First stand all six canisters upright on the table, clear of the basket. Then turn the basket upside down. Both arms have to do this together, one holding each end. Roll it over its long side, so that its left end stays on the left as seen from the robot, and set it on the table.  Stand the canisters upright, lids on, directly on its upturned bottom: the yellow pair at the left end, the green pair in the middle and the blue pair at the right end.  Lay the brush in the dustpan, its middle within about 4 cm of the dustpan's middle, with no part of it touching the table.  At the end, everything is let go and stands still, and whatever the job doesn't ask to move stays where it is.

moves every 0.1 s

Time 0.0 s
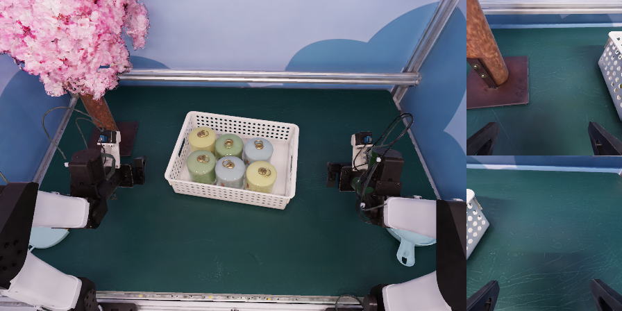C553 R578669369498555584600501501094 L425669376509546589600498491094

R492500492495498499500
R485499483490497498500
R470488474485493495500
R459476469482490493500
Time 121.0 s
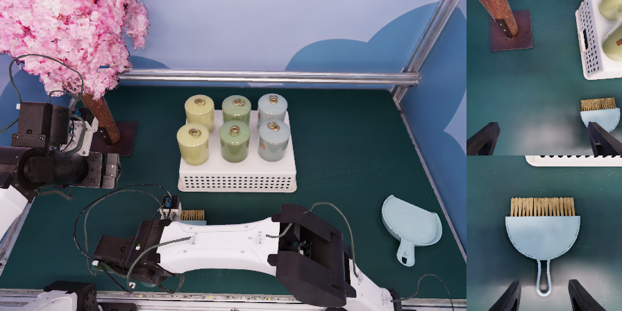C553 R468672315502587550600500496048 L425638345504584555600501492093

R495521500500498502500
R496533500
R500541500
R500537499
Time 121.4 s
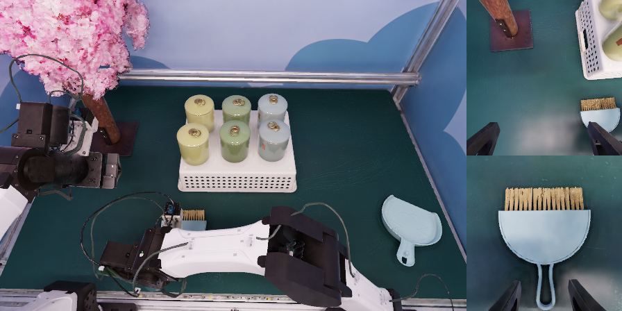C553 R467681315502587550600500496048 L425638345504584555600501492093

R499528500
R498519500500498501500
R499516500
R501514499
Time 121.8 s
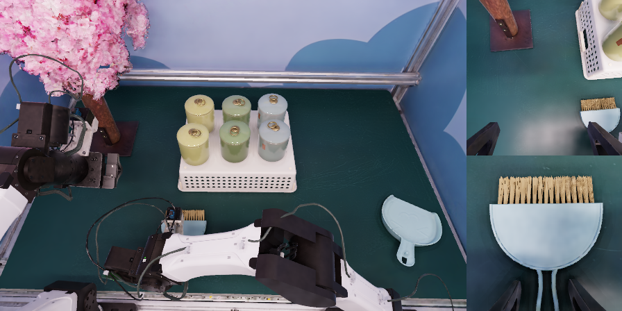C553 R467685315501586551600501497048 L425638345504584555600501492093

R503514499
R504514499498499498500
R504514499497499498500
R504514499497499498460
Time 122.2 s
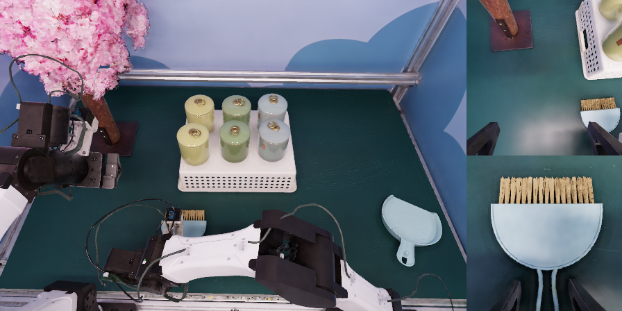C553 R467685315501585552600501497038 L425638345504584555600501492093

R503513499497499498460
R503513498497499499473
R503513497497499499480
R503513497497499499480
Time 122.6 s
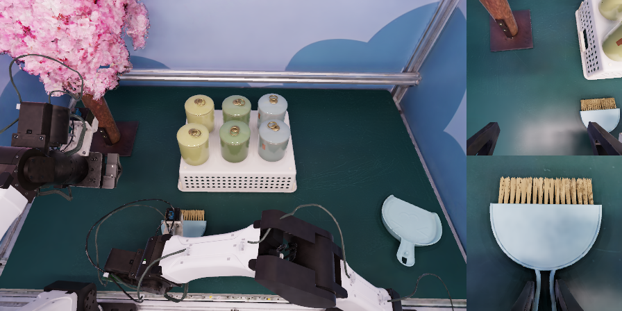C553 R467685315501585552600500498021 L425638345504584555600501492093

R503513497497499499480
R503513497496499499490
R503513497496499499490
R504513496496499498490
R504514495496499498490
R505502495496499498490
R506490496496499497490
R515475497495501499490
R525461498495502500490
R549458500494504502490
R569458504495507503490
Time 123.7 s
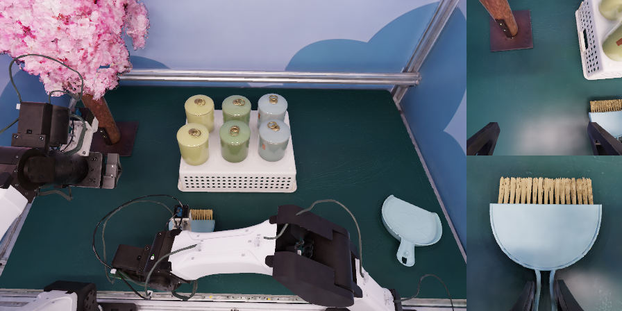C553 R477679314504587549600497496021 L425638345504584555600501492093

R582464506495509504490
R581470507495509505490
R579475506495509505490
R577478507495509505490
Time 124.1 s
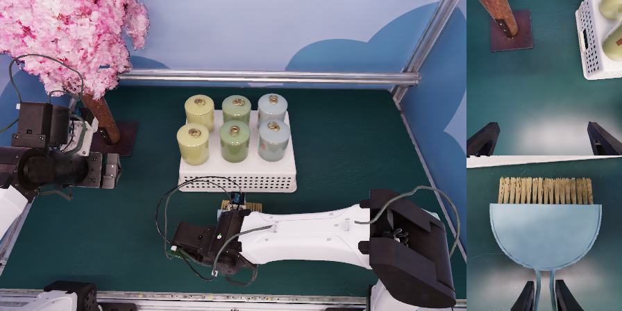C553 R505671316509589544599498485021 L425638345504584555600501492093

R576478509495508505490
R578479510494507504490
R579480512494506503490
R578481513493504502490
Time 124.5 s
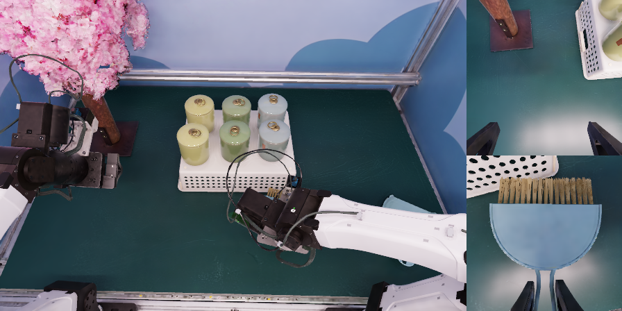C553 R531665321510591540596503471021 L425638345504584555600501492093

R577483515493503501490
R575484515493501501490
R575486511492499501490
R573487506492497502490
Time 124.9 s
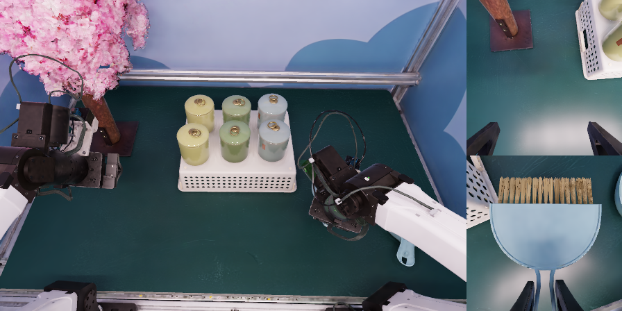C553 R559659328514593533590502456021 L425638345504584555600501492093

R571490493493496502490
R568491483494495503490
R564493471496494503490
R562496464497494503490
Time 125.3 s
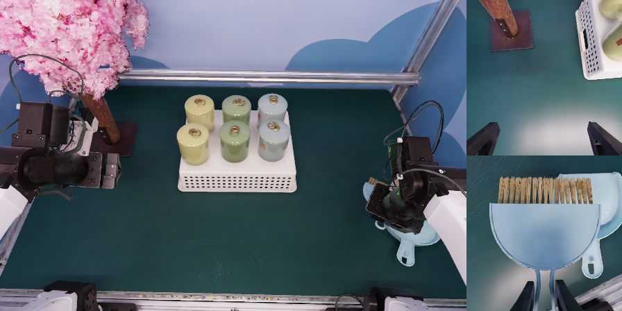C553 R587656322516596525584500445021 L425638345504584555600501492093

R549511466498492502490
R538522473500490501490
R515531486501487501490
R503530498503487501490
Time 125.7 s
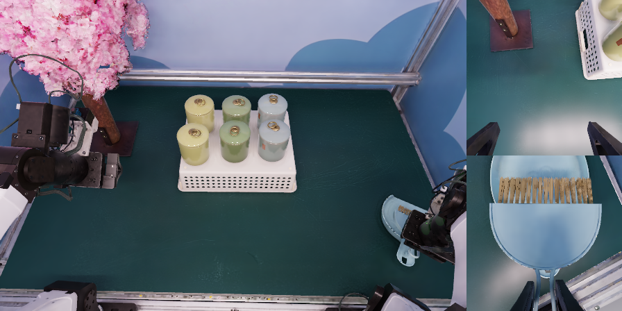C553 R600665309513598517583498444021 L425638345504584555600501492093

R497516508506488499490
R499505511507492499490
R500497512508495499490
R500496510507497499490
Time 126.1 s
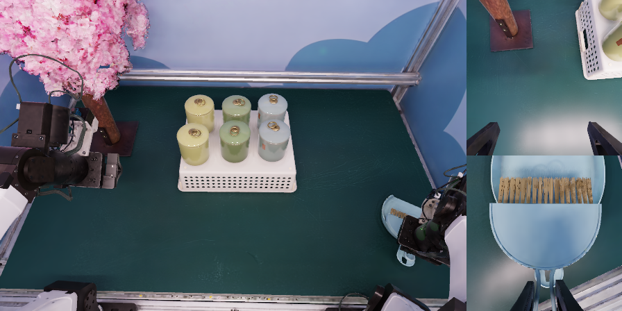C553 R599668310513598518586498449021 L425638345504584555600501492093

R498497508506498500490
R498497507505498500490
R498497505505498500490
R498498503503499500490
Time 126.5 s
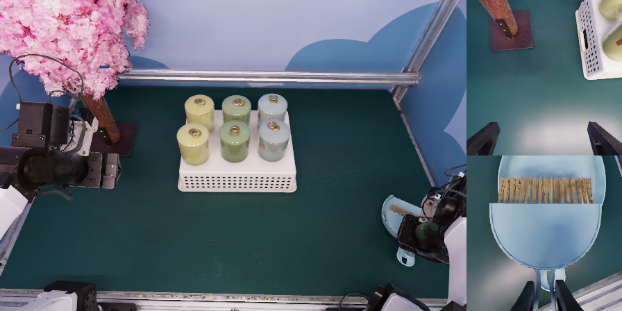C553 R599668311513597522587500450021 L425638345504584555600501492093

R499499502
hold
hold
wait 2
R507503505500500500490
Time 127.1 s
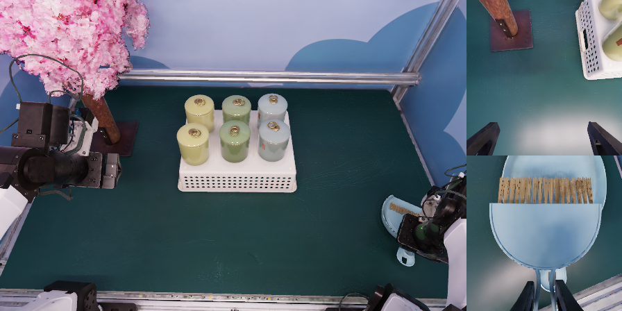C553 R599667312513596523587500451021 L425638345504584555600501492093

R515506511501499500490
R517510513
R517511512502499498490
R510511509503498498490
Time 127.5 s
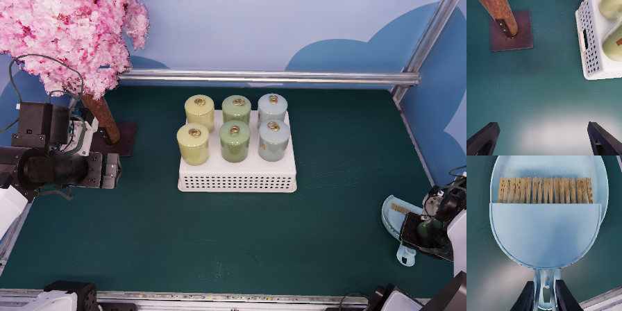C553 R603671314511597522587501451021 L425638345504584555600501492093

R506513505502499498490
R503510502
R502505501
R502500502501499499518
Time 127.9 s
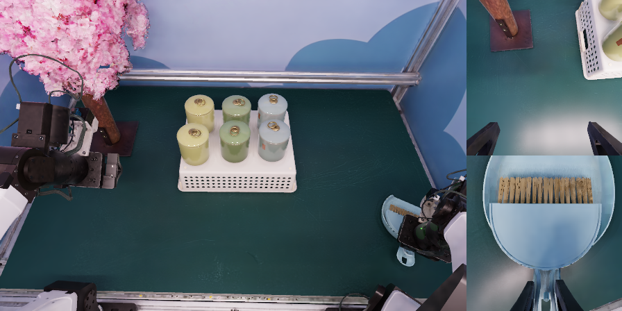C553 R604675315512597523587501451021 L425638345504584555600501492093

R502500501500499500518
R501500500500499500516
hold
hold
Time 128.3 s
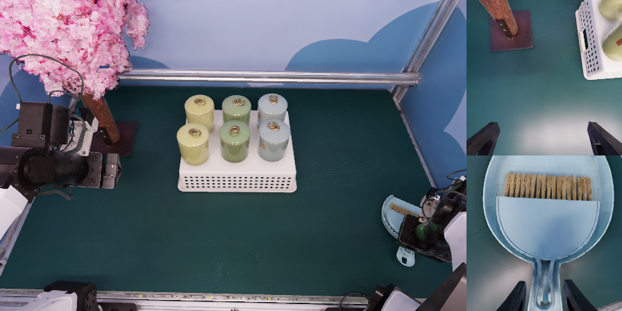C553 R604675315512596523588501452038 L425638345504584555600501492093

hold
R499500499
R499500498499500501500
R497491496
R496481494498501502500
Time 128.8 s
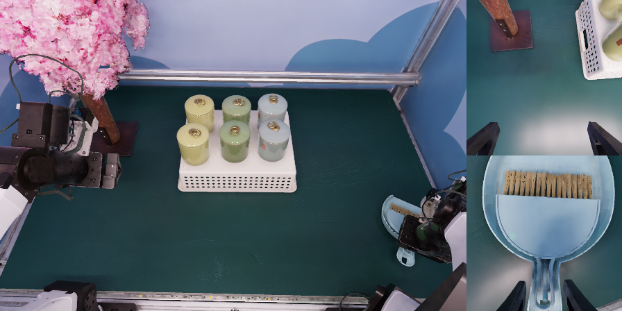C553 R603674314511597522588501452038 L425638345504584555600501492093

R496465496
R497453498
R488452506502496499540
R477456511504491499540
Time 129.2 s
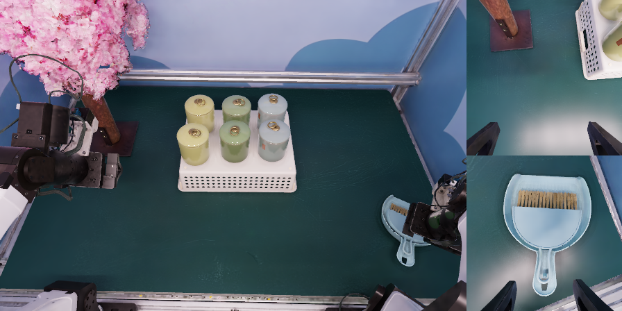C553 R603660317513596526589500455067 L425638345504584555600501492093

R461462522507485499536
R453463531510482498517
R451466535511482498509
R456467534511485498500
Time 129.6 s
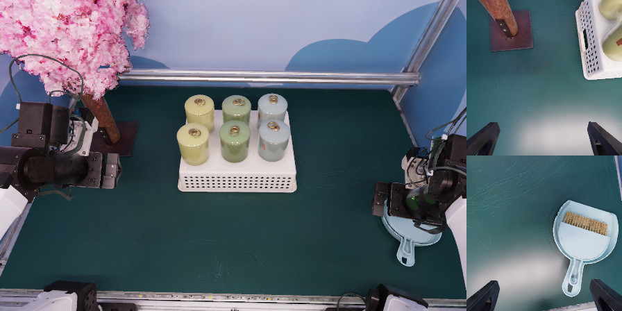C553 R588650327506592538598502480093 L425638345504584555600501492093

R469473527509490498500
R479478522508494498500
R492485515506499498500
R498489510504502498500
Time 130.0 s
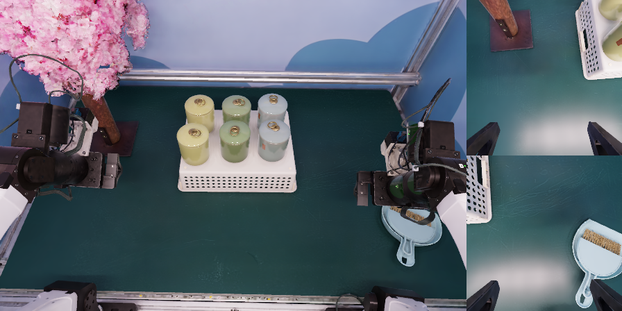C553 R580646333502590543600502490093 L425638345504584555600501492093

R503491507503503498500
R503492506503503498500
R503492506503503498500
R503492506503503498500
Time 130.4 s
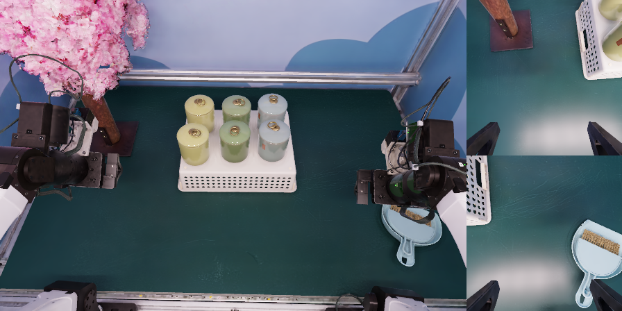C553 R580645333503590543599502489093 L425638345504584555600501492093

R503493505503502499500
R502496504
R501499502
hold
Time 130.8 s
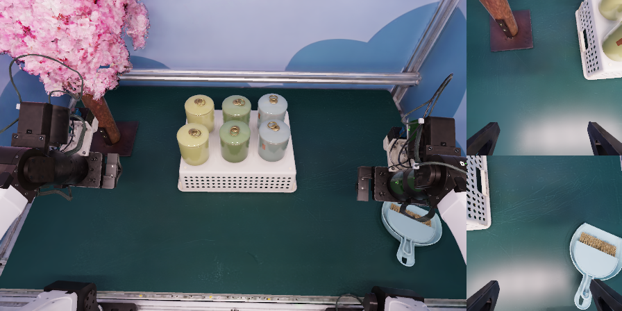C553 R581644334505589545599501488093 L425638345504584555600501492093

hold
hold
hold
hold
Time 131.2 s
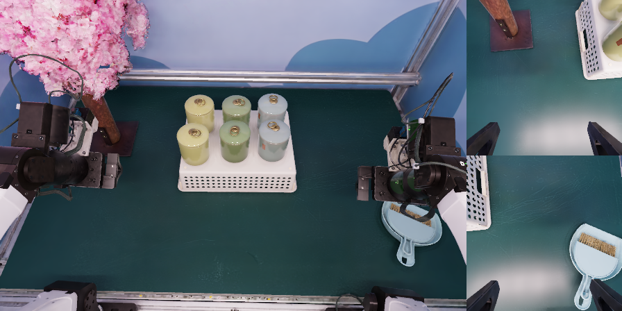C553 R581643335505589545599501487093 L425638345504584555600501492093

hold
hold
hold
hold
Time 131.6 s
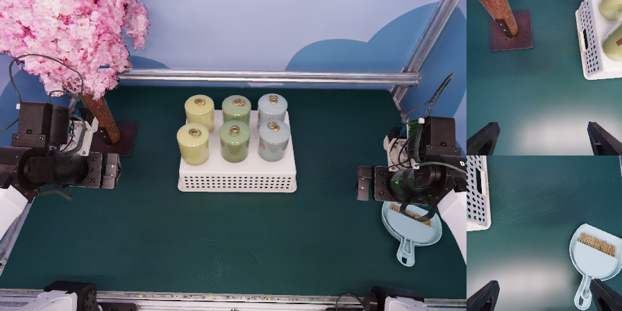C553 R581643335505589545599501487093 L425638345504584555600501492093

hold
hold
hold
hold
